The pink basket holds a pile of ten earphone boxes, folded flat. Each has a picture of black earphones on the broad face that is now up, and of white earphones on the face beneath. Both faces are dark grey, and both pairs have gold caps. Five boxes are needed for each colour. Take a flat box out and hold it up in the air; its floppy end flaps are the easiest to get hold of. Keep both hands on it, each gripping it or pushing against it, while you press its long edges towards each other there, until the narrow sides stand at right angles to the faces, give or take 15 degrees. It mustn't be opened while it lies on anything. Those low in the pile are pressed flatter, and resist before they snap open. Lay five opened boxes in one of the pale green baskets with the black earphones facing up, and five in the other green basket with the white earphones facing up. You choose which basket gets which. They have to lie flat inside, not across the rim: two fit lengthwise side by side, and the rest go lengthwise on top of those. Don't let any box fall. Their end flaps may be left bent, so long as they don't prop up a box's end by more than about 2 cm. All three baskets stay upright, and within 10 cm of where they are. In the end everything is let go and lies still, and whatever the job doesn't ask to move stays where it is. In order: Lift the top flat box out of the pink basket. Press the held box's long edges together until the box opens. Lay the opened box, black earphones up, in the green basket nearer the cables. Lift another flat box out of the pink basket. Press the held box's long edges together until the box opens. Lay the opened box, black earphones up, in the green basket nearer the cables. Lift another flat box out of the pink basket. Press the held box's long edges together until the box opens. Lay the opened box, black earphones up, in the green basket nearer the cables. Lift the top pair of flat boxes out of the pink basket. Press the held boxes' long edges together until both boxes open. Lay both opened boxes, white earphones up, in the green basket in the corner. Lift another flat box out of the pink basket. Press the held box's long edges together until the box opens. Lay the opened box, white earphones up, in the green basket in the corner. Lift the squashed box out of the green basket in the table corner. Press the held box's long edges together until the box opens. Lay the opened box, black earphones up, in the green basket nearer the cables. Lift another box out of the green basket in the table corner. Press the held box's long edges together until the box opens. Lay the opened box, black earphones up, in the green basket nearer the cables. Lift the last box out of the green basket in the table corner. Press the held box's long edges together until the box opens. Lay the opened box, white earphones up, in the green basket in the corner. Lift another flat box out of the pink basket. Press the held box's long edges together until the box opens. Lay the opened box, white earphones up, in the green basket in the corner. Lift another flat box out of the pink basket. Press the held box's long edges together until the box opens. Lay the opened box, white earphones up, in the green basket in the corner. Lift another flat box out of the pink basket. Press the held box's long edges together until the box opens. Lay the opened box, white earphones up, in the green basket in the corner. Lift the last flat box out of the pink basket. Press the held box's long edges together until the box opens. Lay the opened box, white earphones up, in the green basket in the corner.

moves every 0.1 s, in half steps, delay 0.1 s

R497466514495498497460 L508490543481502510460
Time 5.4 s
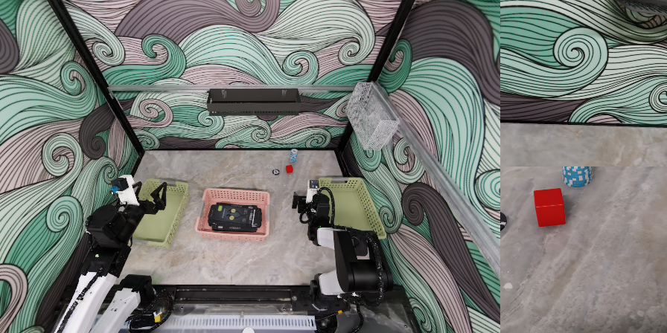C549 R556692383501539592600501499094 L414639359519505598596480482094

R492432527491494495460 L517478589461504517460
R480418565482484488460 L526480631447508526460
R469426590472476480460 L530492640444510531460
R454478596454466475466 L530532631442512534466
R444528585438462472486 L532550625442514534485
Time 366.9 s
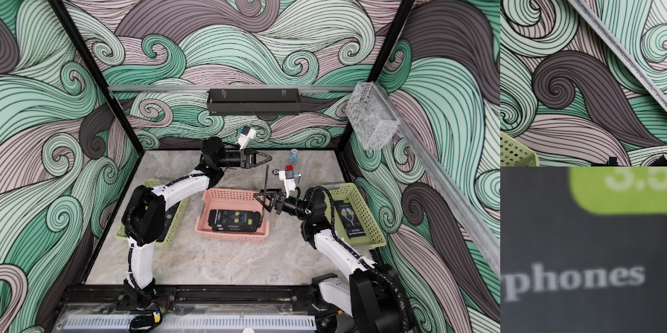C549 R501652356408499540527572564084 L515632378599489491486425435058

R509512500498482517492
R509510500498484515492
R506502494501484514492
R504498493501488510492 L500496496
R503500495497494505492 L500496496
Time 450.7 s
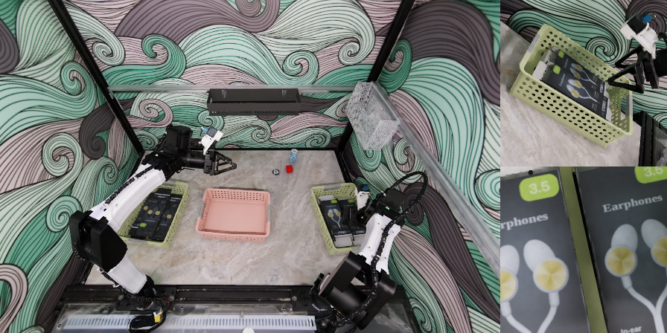C549 R593682350503585553600502491078 L483633373596528509524441423089

R501492503
R500494500
hold
hold
hold
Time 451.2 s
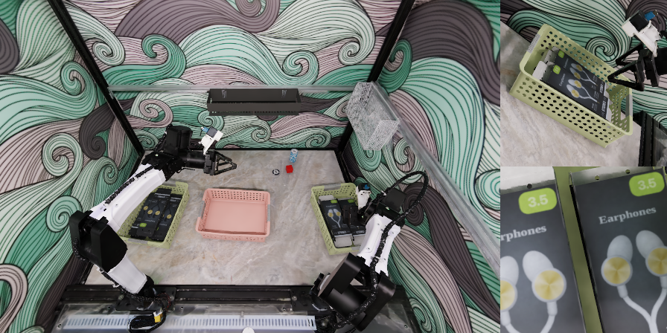C549 R593680351505583555600501490078 L483633373596528509524441423089

hold
hold
hold
hold
hold
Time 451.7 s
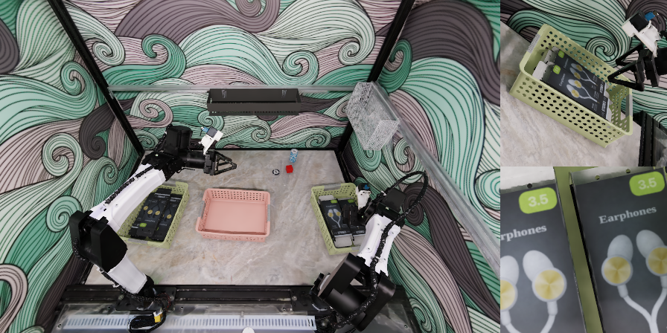C549 R593681351505584555600501490078 L483633373596528509524441423089

hold
hold
hold
hold
hold
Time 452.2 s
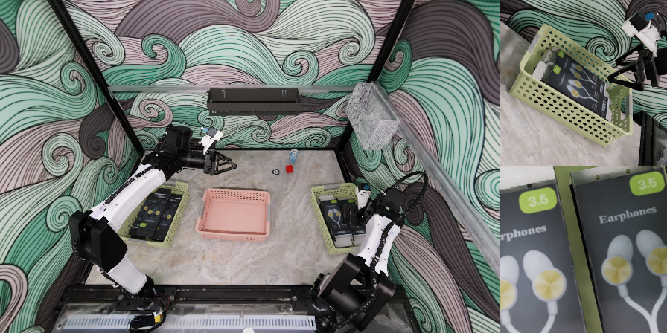C549 R593681351505584555600501490078 L483633373596528509524441423089

hold
hold
hold
hold
hold
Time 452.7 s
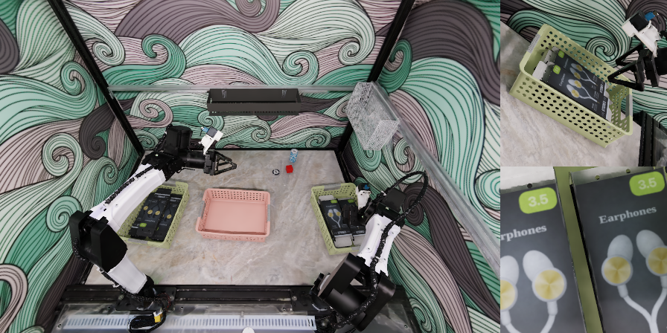C549 R593681351505584555600501490078 L483633373596528509524441423089

done
